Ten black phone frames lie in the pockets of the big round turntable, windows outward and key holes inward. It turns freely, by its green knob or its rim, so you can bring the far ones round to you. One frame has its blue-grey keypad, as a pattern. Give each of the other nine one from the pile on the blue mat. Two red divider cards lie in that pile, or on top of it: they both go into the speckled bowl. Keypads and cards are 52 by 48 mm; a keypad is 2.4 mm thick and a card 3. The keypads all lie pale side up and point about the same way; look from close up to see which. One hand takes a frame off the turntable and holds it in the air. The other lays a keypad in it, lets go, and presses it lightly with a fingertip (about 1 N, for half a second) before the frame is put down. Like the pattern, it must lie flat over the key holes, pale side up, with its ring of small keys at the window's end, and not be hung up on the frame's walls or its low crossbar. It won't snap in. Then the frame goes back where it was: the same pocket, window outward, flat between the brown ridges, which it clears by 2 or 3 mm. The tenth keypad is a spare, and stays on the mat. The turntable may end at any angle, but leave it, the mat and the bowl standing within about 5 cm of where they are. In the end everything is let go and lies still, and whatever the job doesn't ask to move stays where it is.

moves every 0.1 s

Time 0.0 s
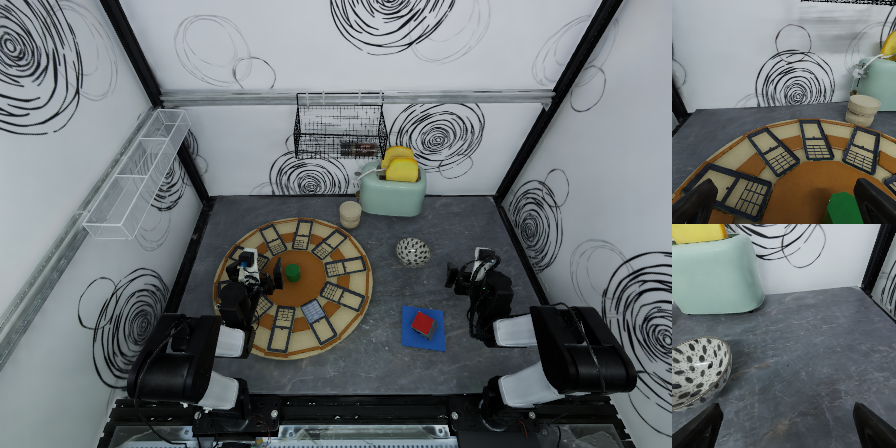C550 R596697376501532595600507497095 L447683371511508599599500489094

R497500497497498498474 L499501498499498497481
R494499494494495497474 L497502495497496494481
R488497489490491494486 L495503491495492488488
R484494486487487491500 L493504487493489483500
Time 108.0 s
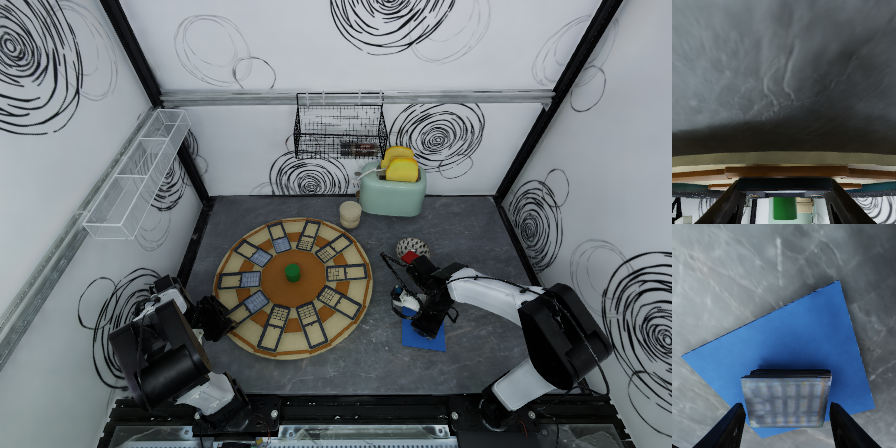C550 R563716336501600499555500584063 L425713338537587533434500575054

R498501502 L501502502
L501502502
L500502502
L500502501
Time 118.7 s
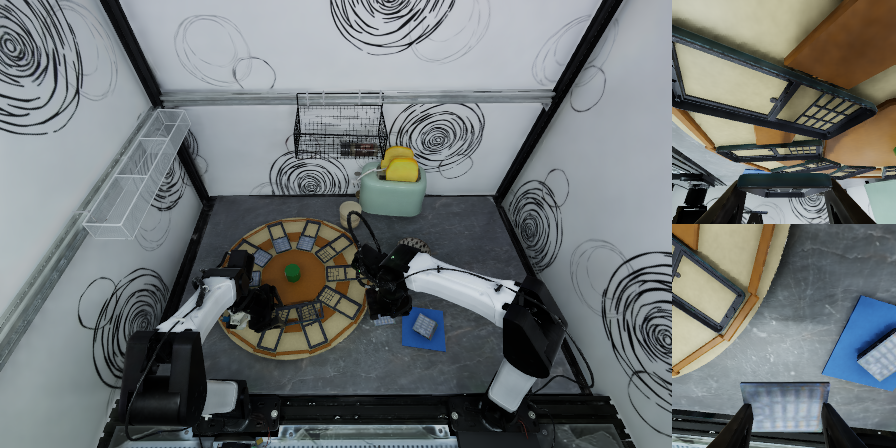C550 R531696334498600501599501514051 L463703336548587509479501598054

R490500495498520498500 L537495506502512501490
R488500495498520498500 L539493508503512501490
R487501495498520498500 L539493509503512501490
R487502496498519498500 L539493508503512502490
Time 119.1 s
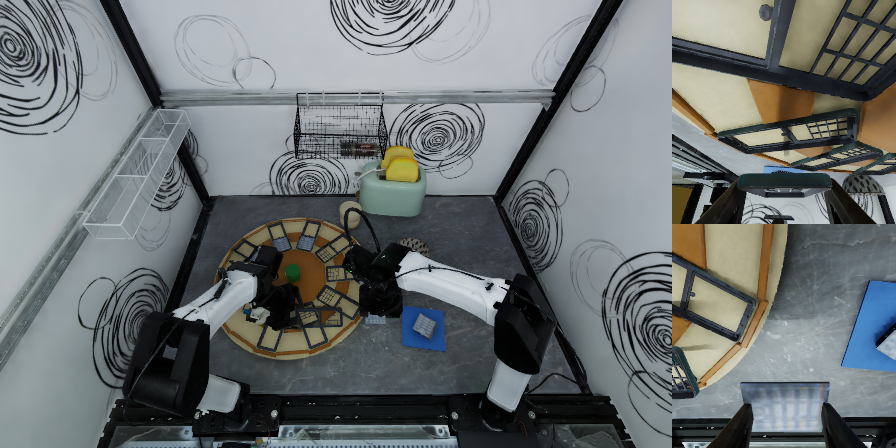C550 R526695334498600501600502494051 L478703335549587499499502600054

R484504497498514498500 L533494508503510502490
R483505498498509498500 L525494508503507501490
R482505498498505498500 L520495508503505501490
R485505497498503497500 L517495507503504501490
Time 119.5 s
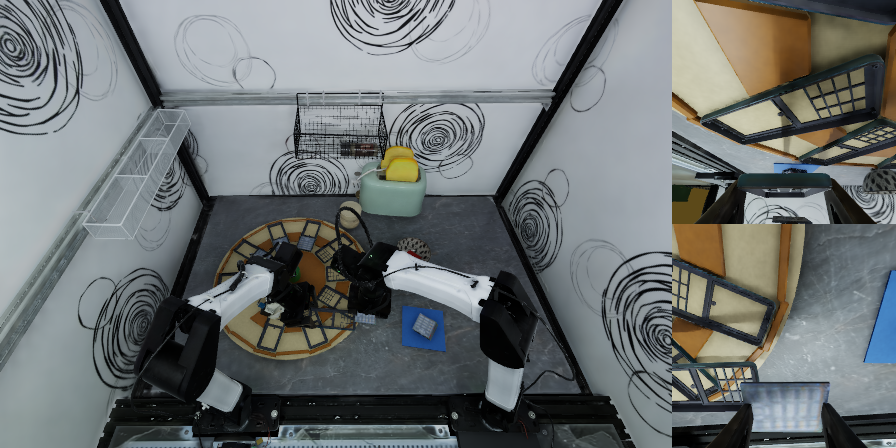C550 R519696335498600501599503486051 L486702335548587494509502600054

R489504497498502497500 L515495506503504501490
R492504497498502497500 L513495507503503501490
R495505496498502497500 L511495507503503501490
R495505496498502497500 L511495507503502501490
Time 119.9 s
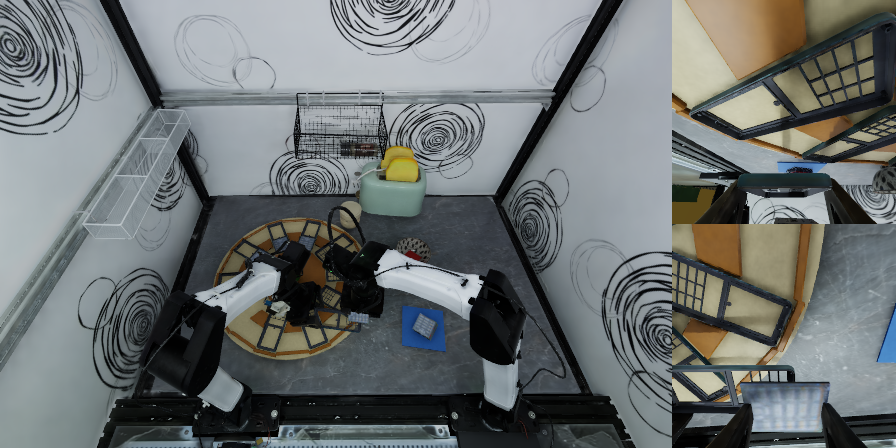C550 R516696336498600501599503485051 L489702335548587492513502599054

R494505496498501497500 L511495506503503501490
R494505497498501497500 L511495506503503501490
R497505496498501497500 L509495506503502501490
R500505495498501497500 L506495506
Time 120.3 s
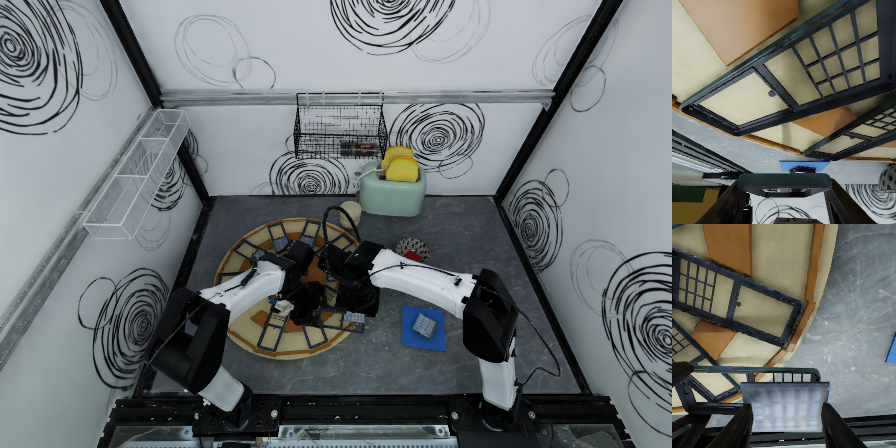C550 R513696336498600501599502485051 L491702335548587491516502599054

R503505495498501497500 L504495506
R503504495498501497500 L503495506
R502504496498501497500 L503495506
R502504496498501497500 L503495506
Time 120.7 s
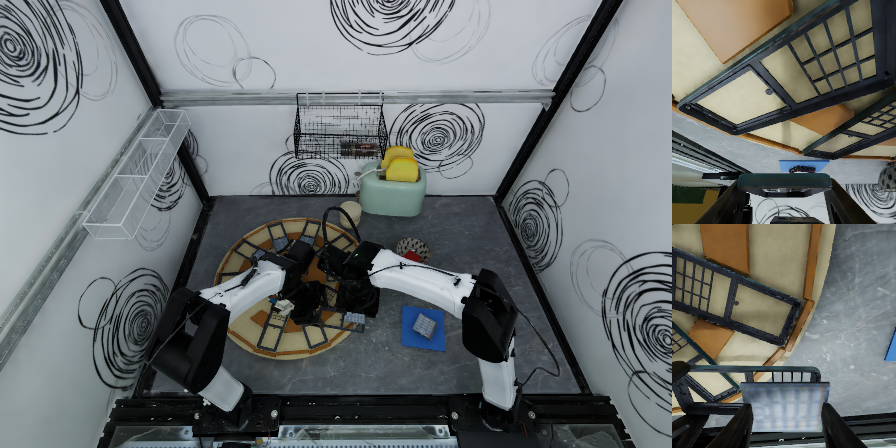C550 R513697335499600500599501484051 L492702336548588492516501599054

R502504496 L503496505
R502503497 L501498502
R502501498
hold
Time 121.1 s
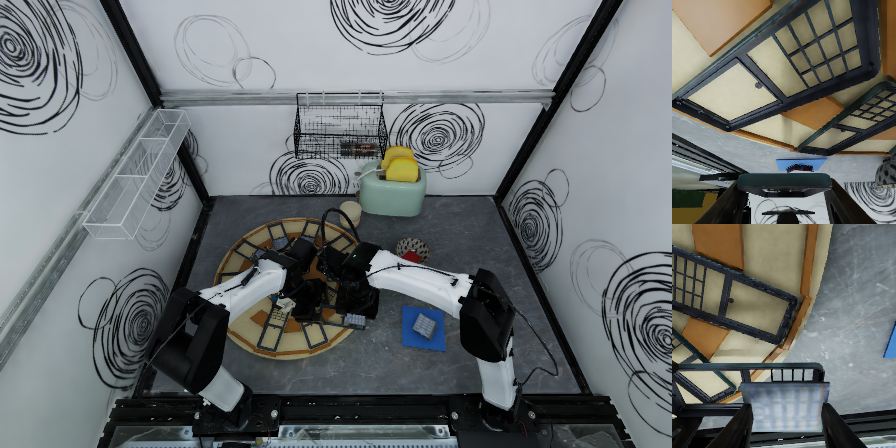C550 R514697335500600499599500484051 L492701337547588493516499599054

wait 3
R500503499
R500504499
R500506499
R499508498
R499510498500499500500
R499511499
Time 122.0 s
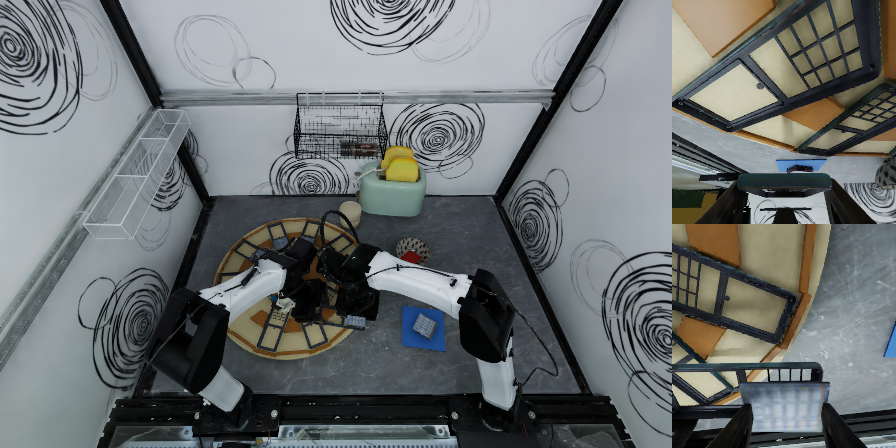C550 R514698334501600499599499484051 L492701337547588493516499599054

R498509500
R498506501
R498504501
R498504501
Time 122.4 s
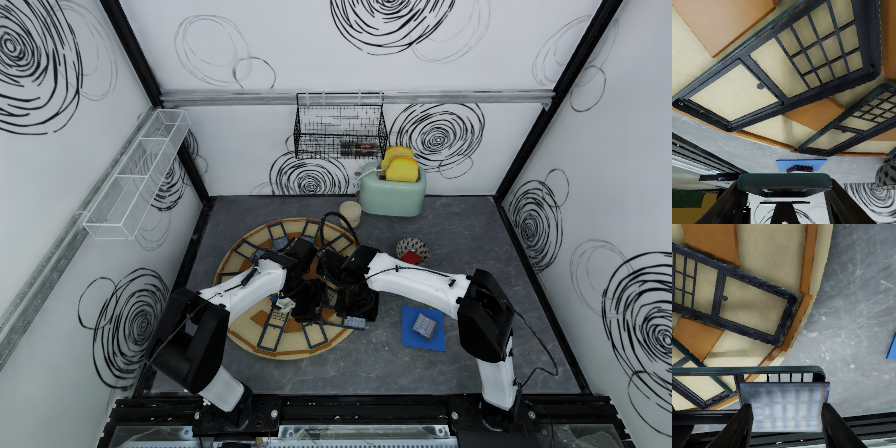C550 R514699334501600499599499484051 L492701337547588493516499599054

R499504500
R499503500
R500502500
hold
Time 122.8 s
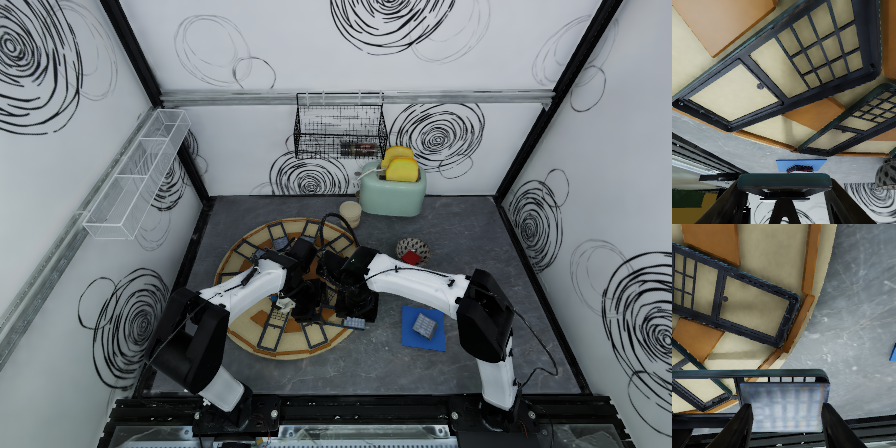C550 R513700334500600499599500484051 L492701337547588493516499599054

hold
hold
hold
R500500500500500500514
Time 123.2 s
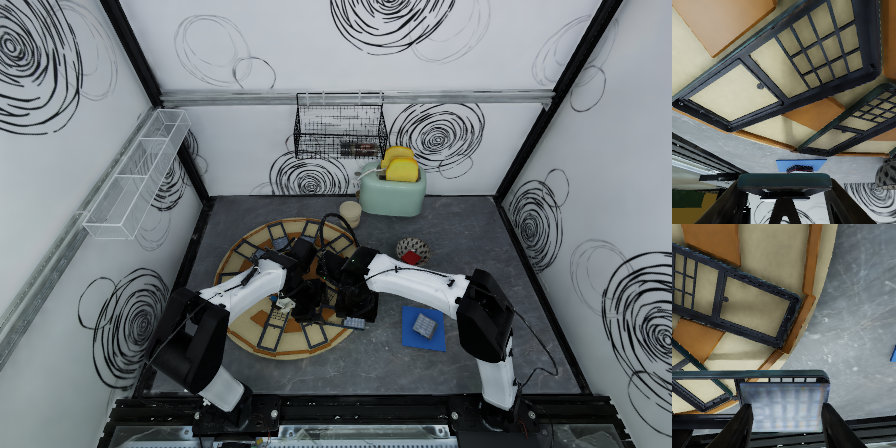C550 R513700334500600499599500484053 L492701337547588493516499599054

R500500500500500500512
R500500500500500500508
hold
hold
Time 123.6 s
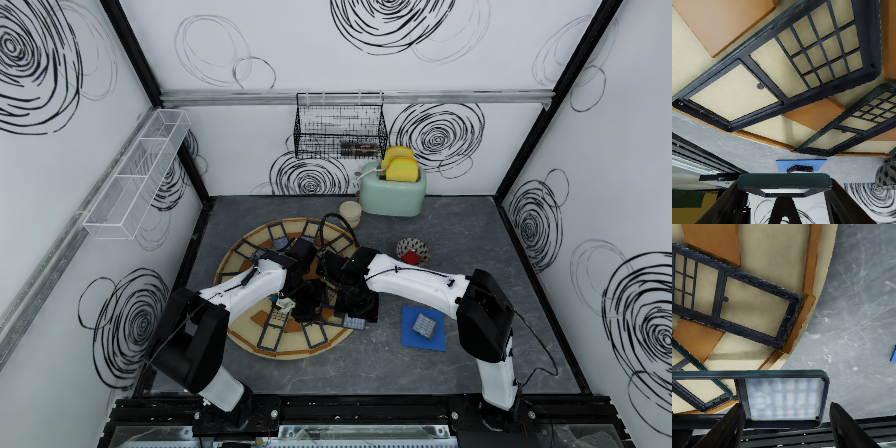C550 R513700334500600499599500484063 L492701337547588493516499599054

hold
R500492500
R500484500
R500483500
R499483501
R508489499
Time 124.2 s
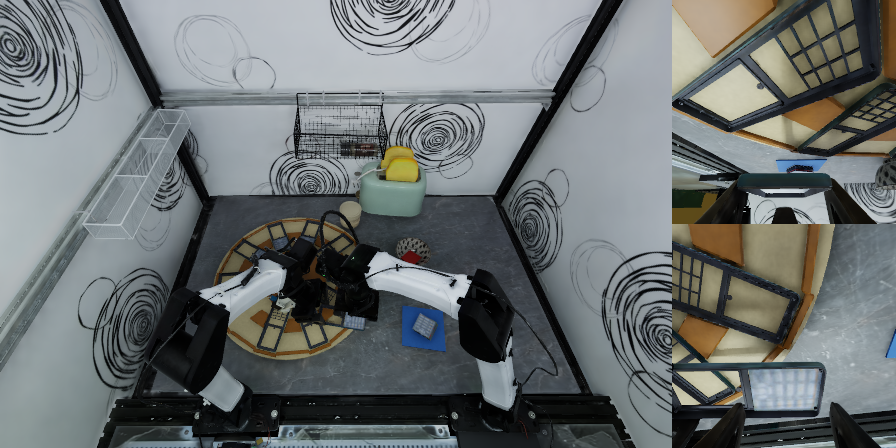C550 R513698334500600499599499484063 L492701337547588493516499599054

R517492497
R523494496
R523491497
R516488503503500504500
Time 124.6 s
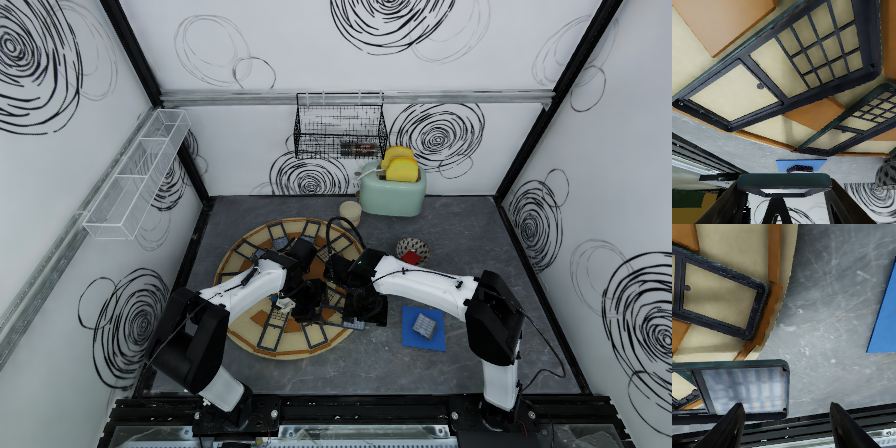C550 R520700331504600496599495485063 L492701337547588493516499599054

R507492505503500505500
R501496505503500504500
R499497505503500504500
R499497505503500504500
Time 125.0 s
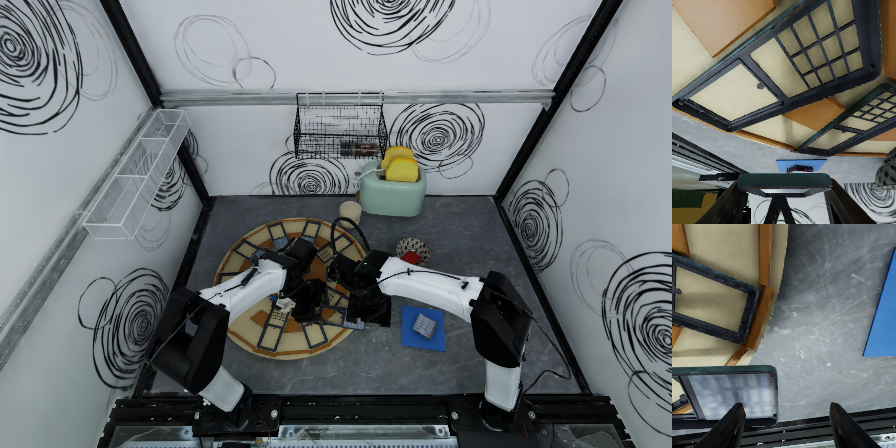C550 R521701331503600497599497485063 L492701337547588493516499599054

R499498505502500503500
R499497504502500503500
R499498504502500503500
R500500504502500503500
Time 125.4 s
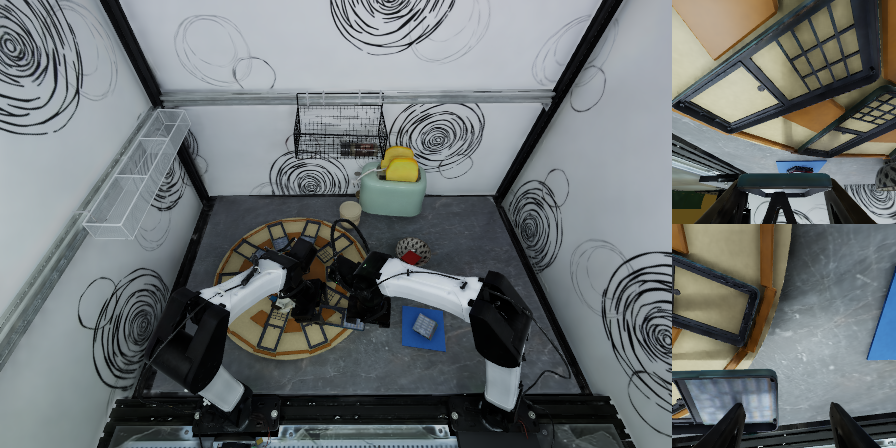C550 R521702331502600497599498485063 L492701337546589493516500599054

R500499504502500502500
R501497504 L502499500
R502496504 L503498500
R502496504 L503498500
R502496504 L503498500
R502496504 L503498500
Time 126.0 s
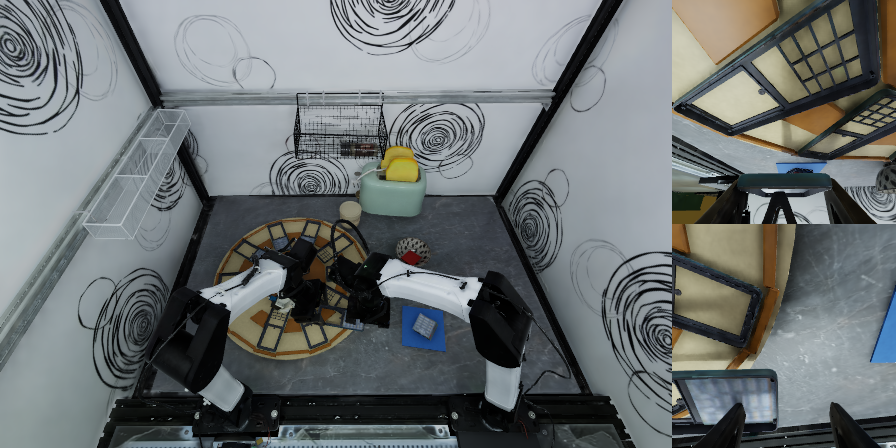C550 R521703331501600498599498486063 L491702337546589493516500599054

R502496504 L503498500
R501496503 L502498500
R500497503
R500498502
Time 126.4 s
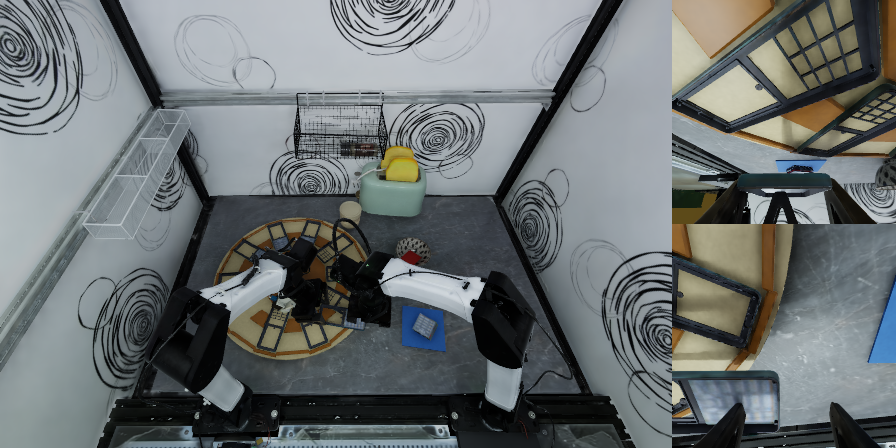C550 R521702332501600498599499486063 L492701337547588493516499599054

R500499502
R500499502
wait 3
R499485501
R499471501
